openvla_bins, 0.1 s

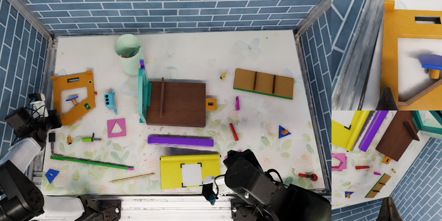R 180 118 565, -12 -32 94, -53 -78 -34, 0. L -466 9 874, -10 -43 90, 98 -20 2, 0. Camera 868, -2 -26 -97

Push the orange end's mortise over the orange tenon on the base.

129 128 127 128 128 128 0 128 127 128 128 128 128 0
